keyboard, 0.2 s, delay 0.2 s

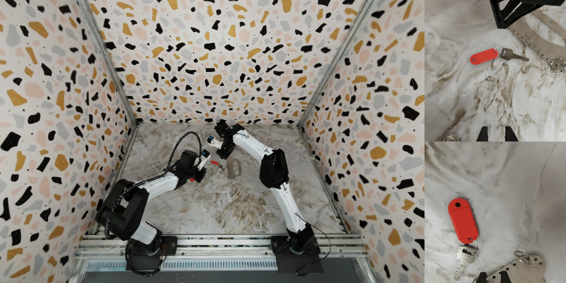R 80 815 578, -14 98 13, 56 -3 83, 12. L -25 782 472, 48 69 55, 76 0 -66, 15. Camera 874, 2 76 64, 100 -3 0

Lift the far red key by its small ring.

R> x1 L> x1
